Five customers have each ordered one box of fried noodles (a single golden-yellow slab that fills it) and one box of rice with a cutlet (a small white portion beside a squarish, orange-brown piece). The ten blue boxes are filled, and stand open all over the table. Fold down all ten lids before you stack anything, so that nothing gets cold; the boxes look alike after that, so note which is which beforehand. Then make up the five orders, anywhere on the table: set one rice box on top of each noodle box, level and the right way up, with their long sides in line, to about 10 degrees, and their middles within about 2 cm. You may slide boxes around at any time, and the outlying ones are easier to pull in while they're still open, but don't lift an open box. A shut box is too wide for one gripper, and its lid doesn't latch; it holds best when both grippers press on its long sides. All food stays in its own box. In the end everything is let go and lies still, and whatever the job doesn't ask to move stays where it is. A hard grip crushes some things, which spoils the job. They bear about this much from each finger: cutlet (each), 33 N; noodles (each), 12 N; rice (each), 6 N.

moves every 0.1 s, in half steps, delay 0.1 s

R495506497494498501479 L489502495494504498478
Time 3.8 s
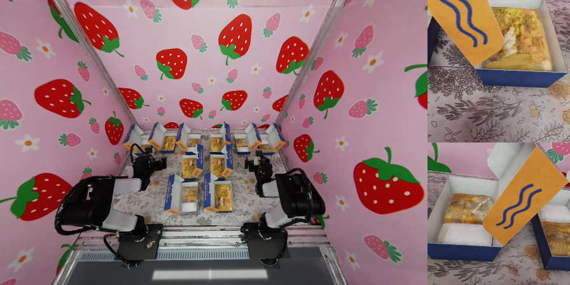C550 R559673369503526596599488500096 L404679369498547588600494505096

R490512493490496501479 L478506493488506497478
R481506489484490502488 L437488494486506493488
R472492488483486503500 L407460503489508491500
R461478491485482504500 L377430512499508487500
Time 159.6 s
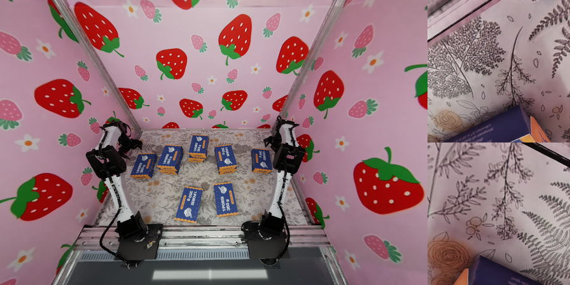C550 R595689389499600499542500409095 L360684380500600502549499587094

R493534507509502497500 L512562501
R485520504511502498500 L518550498504500501500
R476496496509502497500 L523516494506500502500
R472480488508502498500 L525488491508500503500
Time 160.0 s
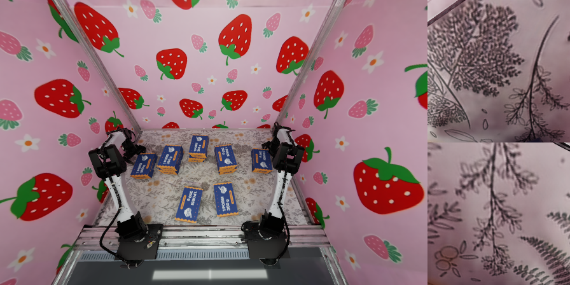C550 R594699386498600497540498408095 L362697377502600496549502587094

R467480478502500501500 L522472481506498502500
R466482468496500502500 L522472467500498500500
R469484460495500504500 L518476462497498501500
R471484454493502503500 L514478457496496499500
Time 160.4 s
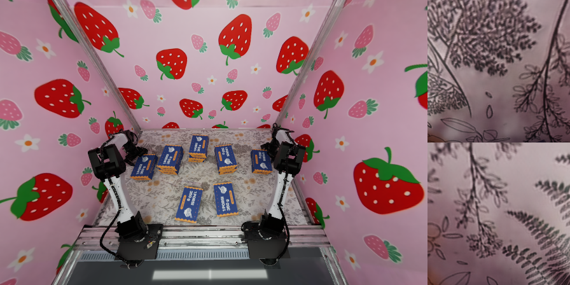C550 R591699383498600497539498408095 L365698373502600496548503588094

R468486443496504502500 L514478449497494501500
R467488437498508503500 L513480444500492500500
R461488421499510502500 L514480428502488501500
R458488415502512501500 L515480419502484501500
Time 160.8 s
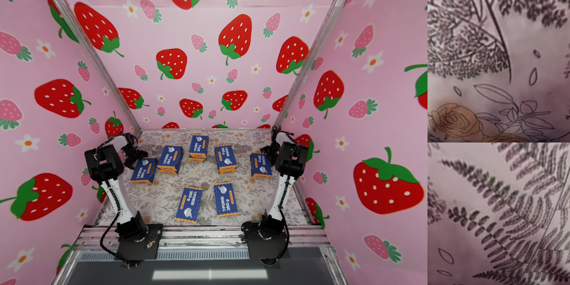C550 R588698374497600494535496407095 L368698366503600493546505589094

R454490407502514501500 L518480411504482501500
R450490405502514501500 L518482408506480502500
R450490409502516501500 L520482408506480502500
R447490410504516501500 L524482410506480502500
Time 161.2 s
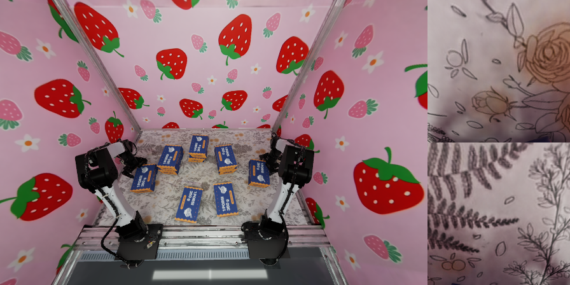C550 R582698358497600492528494404095 L372698350503600491539507592094

R446490411504516501500 L527484412506480502500
R444490410503518502500 L530486412506480502500
R445492416503516502500 L538488422508480498500
R445492420503516502500 L543490435509480497500
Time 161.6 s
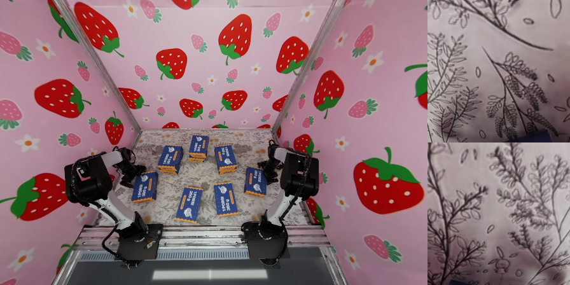C550 R575697343497600492521493402095 L377697335503600492530507595094

R450494431503512502500 L559490465512482496500
R456494440502510504500 L574490487516484494500
R466494458502506504500 L592490499515486496500
R473496468 L603492501513488494500
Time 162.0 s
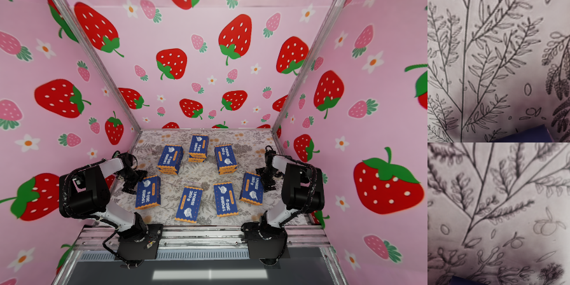C550 R569697332497600492515493401095 L385696328502600495524504597095

R489494488503500502500 L604494499509488494500
R501494498506498502500 L599496499507486493500
R519486511508498498500 L584496496507488493500
R534478520511496498500 L574496494506490492500
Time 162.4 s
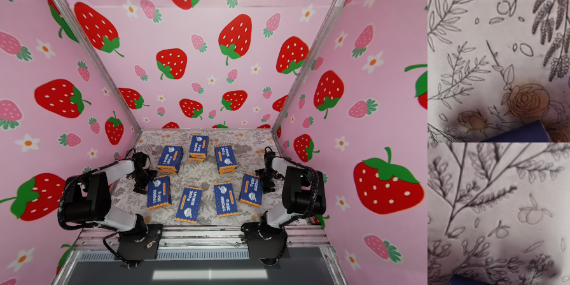C550 R568697330497600493514493401095 L400695329502600498524501597095

R539456524511498498500 L552494494504492493500
R535434523511496498500 L539494495504496493500
R521432516509496497500 L515492496503498495500
R511436509508494496500 L498492496504500498500
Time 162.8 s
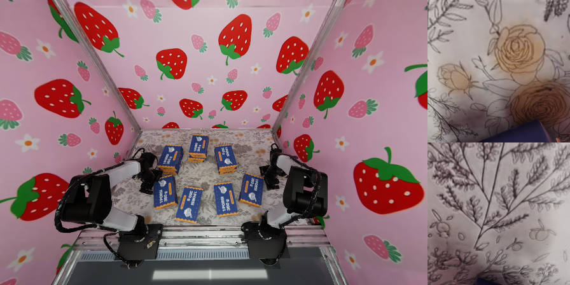C550 R574691335498600498512499401095 L407695329502600499523501597095

R502456501504496498500 L474486495502500501500
R501474496 L460480495499500504500
R498486492 L456456497
R499488494 L461434501501500506500
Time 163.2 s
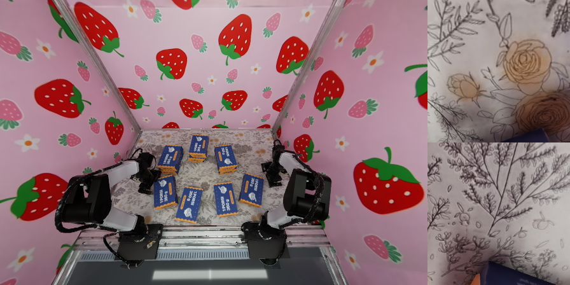C550 R575686336499600500512500401095 L404695328502600498520502598095

R499488497 L474428507505502503500
R501488498 L484434506508502503500
R500490500 L492458497
R500492500 L496476492
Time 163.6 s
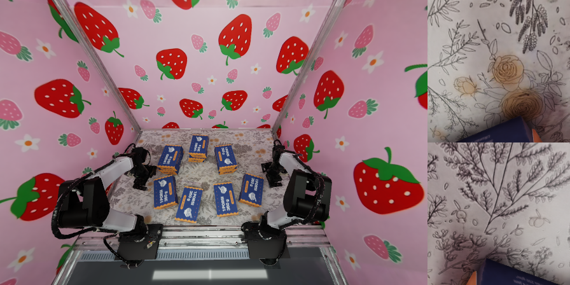C550 R574685336499600500513500401095 L400686331500600501519499598095

L497486491
L496486495
L495486497
L497486498
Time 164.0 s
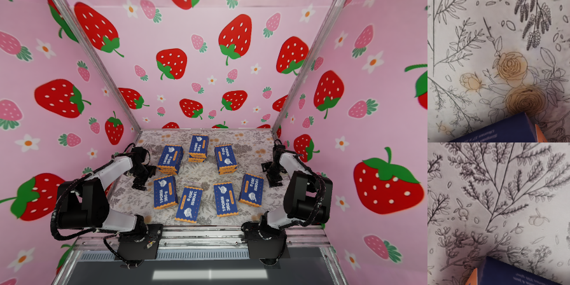C550 R575684336499600501514501401095 L400685331500600500519500598095

L496488499
L497492501
L497496501
hold
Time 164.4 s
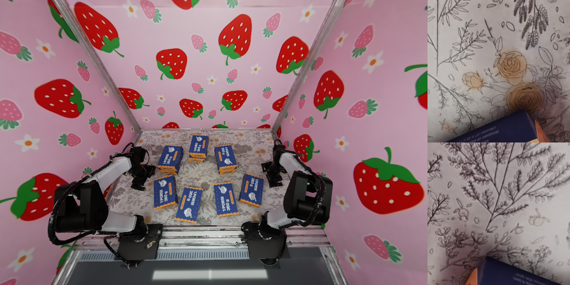C550 R575684335499600501514501401095 L400684330500600501520499598095

hold
hold
R498500499499488502495 L510492499501514498460
R498498496499476504495 L521486494499528497460
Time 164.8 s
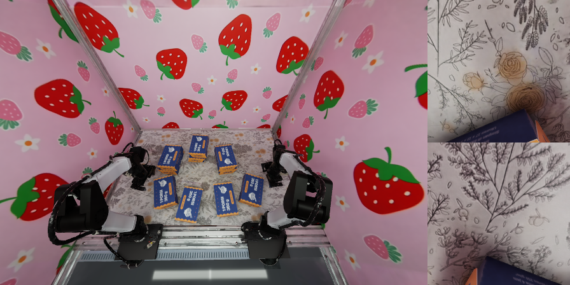C550 R575684335499600501514501401095 L400683330500600501521499598086

R496496495499458509500 L542468494503556495460
R494494494498446511500 L562454493506576492460
R493490496499436516500 L580444495509592489460
R491490499501430517500 L589440497512600489473
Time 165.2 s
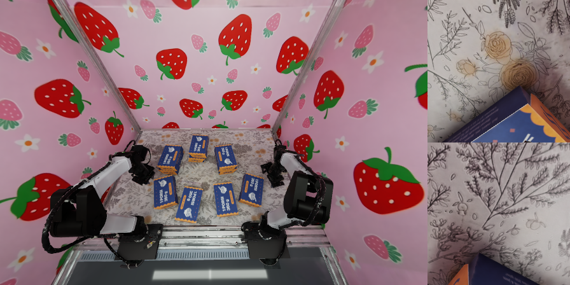C550 R575684334498600499532500405091 L405678330501600504545496589019

R491492496501428520500 L595450498512604489490
R487496494501426520500 L598460500514604490500
R488500489503426521500 L603478501514604490500
R487502487504426522500 L606490503517604489500
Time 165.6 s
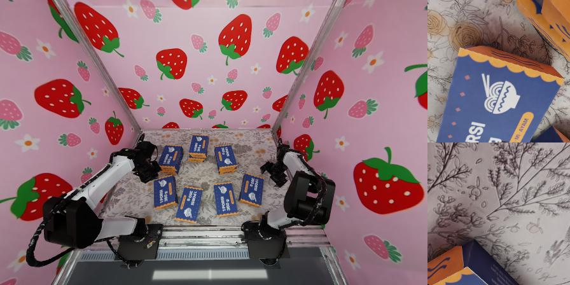C550 R575682334493600499562504421091 L418669331507599510583489555000

R487504484506426523500 L610496504518606488500
R483504482506426523500 L614496506521606487500
R482506481508426524500 L619496512522606486500
R480506480509426525500 L623500514523606487500
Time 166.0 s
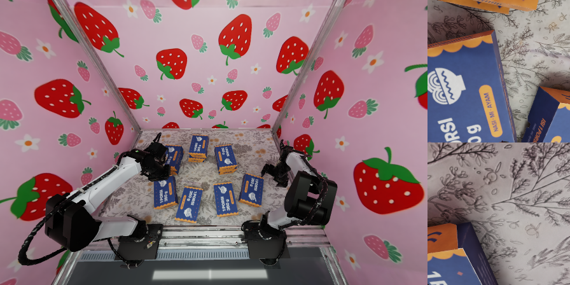C550 R575681332486599498584510447091 L433668329515598511599485504000

R481506475511426527500 L627502515524604485500
R479508474514426526500 L628504513524604485500
R476508472516428527500 L632500511525604483500
R476506472517428528500 L635500513528606483500
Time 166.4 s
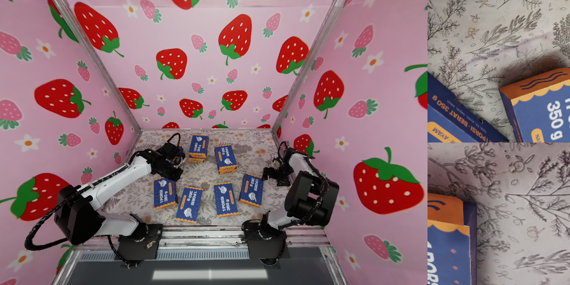C550 R575682329480598497596519480091 L449668330523597510587484453000

R474502473523428527500 L638498510529606481500
R476500475524430528500 L641498508530606479500
R473500475527430528500 L644498504532606478500
R473500475528430526500 L648500502533606476500
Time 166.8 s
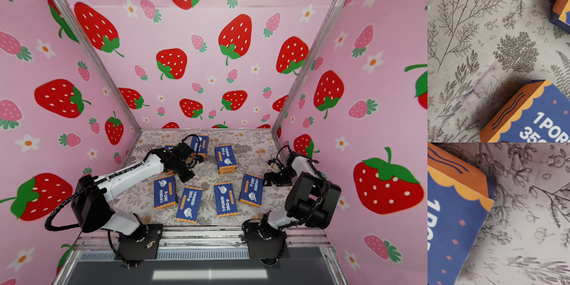C550 R575682325473596498595527514091 L467668331532595508551490415000

R472500474530432527500 L649500500535606476500
R472498474533432527500 L650500499535604476500
R472498477536434526500 L653498498539604473500
R472498477537434527500 L654498496540604472500
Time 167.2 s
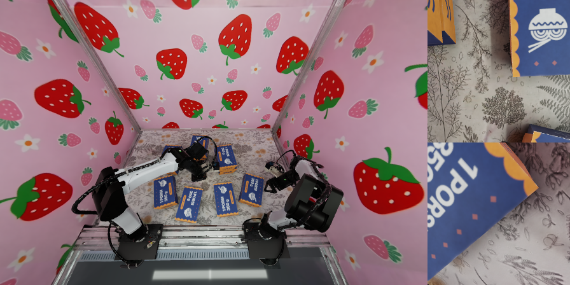C550 R575682322466594500583530547091 L486668331541591504503503400000

R472500481538436525500 L655502495542604470500
R471500486541436525500 L658506494544604469500
R471502490542438523500 L653526494547602466500
R473502494543438522500 L650544491549600466500
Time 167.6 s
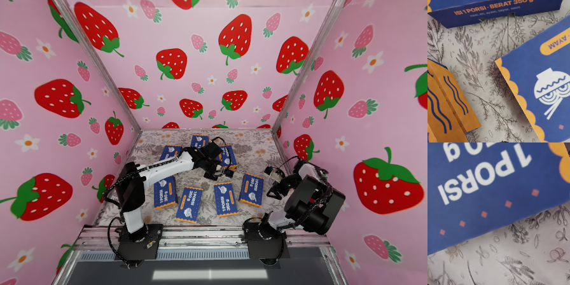C550 R574683319460591504562524574091 L507668333550587501457526413000

R473502497542444520500 L635566489545592468500
R475504498540450519500 L627576486543586468500
R475506498528464519500 L601562485529566474500
R478506497519478518500 L578548484519548479500
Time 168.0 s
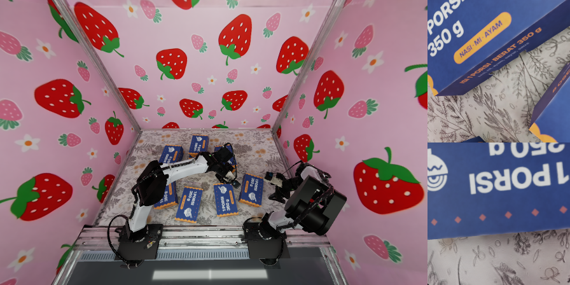C550 R574683318455589508539511592091 L524679333556582496430546445000

R478504500511488517500 L554522483508530481500
R478504500506496516500 L542506484501520484500
R478504500503500517500 L533504483497514486500
R478504500502502516500 L529508481495512489500
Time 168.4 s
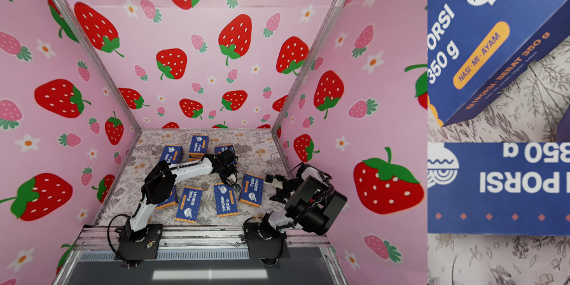C550 R574683318453588510531506595091 L529682333559581495425552458000

R481502499500502514500 L525514481494510491500
R488500499501502510500 L523516479494510491500
R493498500 L519514482493508493500
R497498498 L513510487494506494500
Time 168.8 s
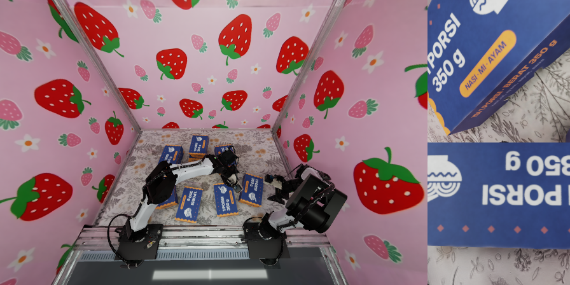C550 R572684318448585511531506595091 L531682332561579493426554460000

R498500496 L507504493
R498500496
R498500496
R498500496 L496502499
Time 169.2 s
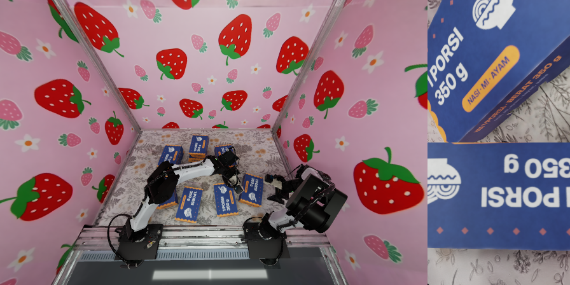C550 R571684318447584512531506595091 L532683331563577490426555461000

L496504499
L496504499
L496504499
L496504499
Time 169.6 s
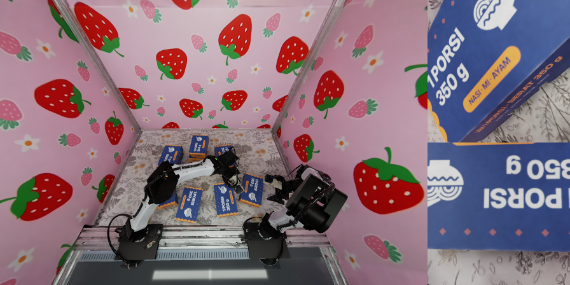C550 R571684318447584511531507595091 L532683331563577490426555461000

L496504499
L496504499
L496504499
R507520504502500497500 L499512502
R511538509504500493500 L502520504503498499500
R508560513504502493500 L506534502
R509568518506502492500 L507546500502498501500
R500560522504502493500 L514544500
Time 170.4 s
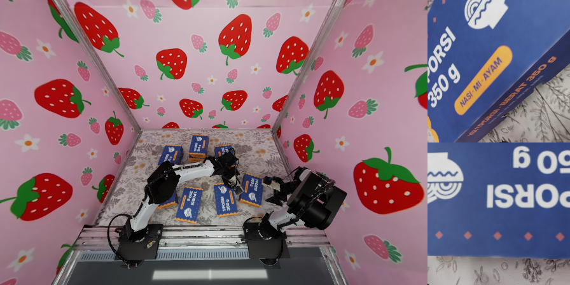C550 R570689316446583510531509595091 L532686331563577490426555461000

R492550523506502494500 L518538498
R490530522506500494500 L517524499
R491516518505500496500 L516512501502496501500
R499506519507502497500 L510506507
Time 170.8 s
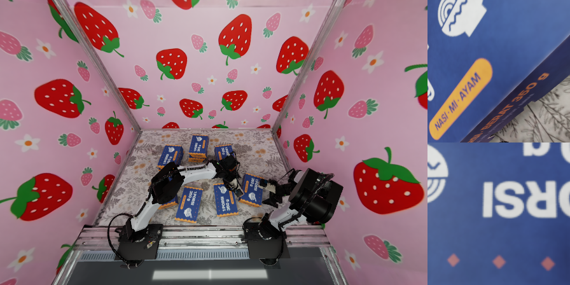C550 R567696317446584508530510595091 L534691329562577489425554462000

R502504516507502497500 L508504510
R503502514507502497500 L507498512
R503502514506502499500 L508494513
R503500514506502499500 L508494513
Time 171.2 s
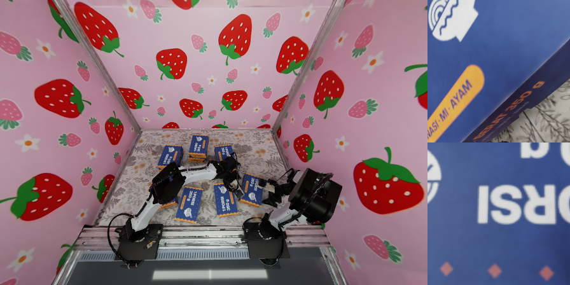C550 R567697317446584509531510595091 L534692328562578488425554461000

R503500514506502499500 L508494513
R502500511 L506496509
R502500508 L504498505
R501498506
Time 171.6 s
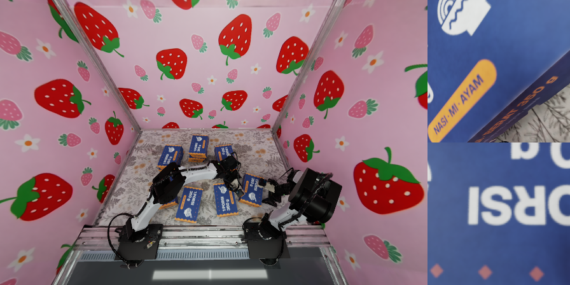C550 R567697318447584510531508595091 L535692330562578490426554461000

R501498503
hold
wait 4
R492500504 L508498498
R483500508 L515498496
